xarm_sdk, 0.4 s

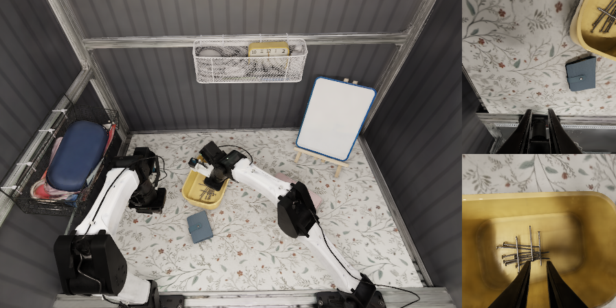R 430 129 57, 32 33 -89, 89 -43 16, 23. L 260 303 149, -2 0 -100, 0 -100 0, 23. Camera -102 39 890, 62 1 -78, -1 -100 -2
right.set_servo_cartesian([430.2, 128.9, 57.4, 169.8, -25.3, 68.7])
right.set_gripper_position(221)
left.set_servo_cartesian([259.6, 302.6, 148.6, 179.9, 0.9, -0.3])
left.set_gripper_position(222)

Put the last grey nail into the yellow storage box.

right.set_servo_cartesian([393.9, 109.5, 130.9, 170.1, -25.2, 69.6])
right.set_gripper_position(232)
left.set_servo_cartesian([259.5, 302.5, 148.6, 179.8, 0.9, -0.3])
left.set_gripper_position(233)
